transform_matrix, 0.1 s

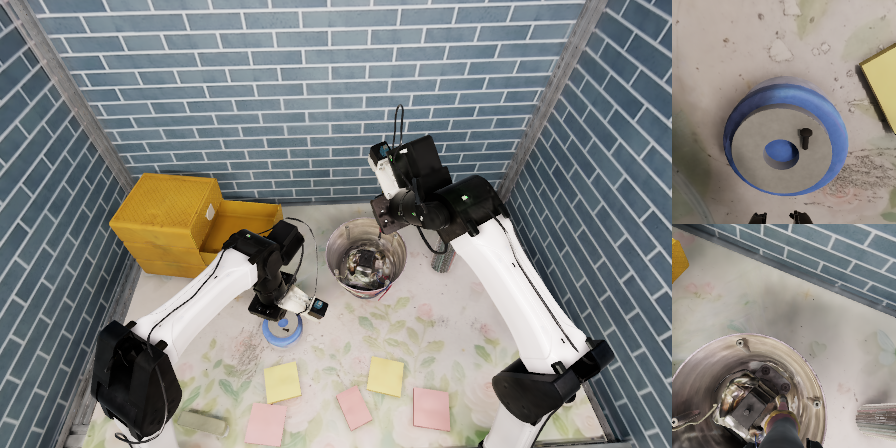R 410 -120 355, 68 18 -71, 37 -92 13, 22. L 312 110 134, 5 -5 -100, -93 37 -6, 15. Camera -57 -2 861, 65 -2 -76, -5 -100 -1
right matrix: 0.629 0.373 0.682 0.410 0.352 -0.919 0.178 -0.120 0.693 0.128 -0.709 0.355; gripper: 0.022
left matrix: -0.377 -0.925 0.046 0.312 -0.926 0.374 -0.051 0.110 0.030 -0.062 -0.998 0.134; gripper: 0.015

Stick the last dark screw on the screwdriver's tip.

right matrix: 0.627 0.373 0.684 0.409 0.352 -0.919 0.178 -0.120 0.695 0.129 -0.707 0.357; gripper: 0.000
left matrix: -0.402 -0.915 -0.009 0.305 -0.916 0.402 0.004 0.117 0.000 0.010 -1.000 0.126; gripper: 0.016
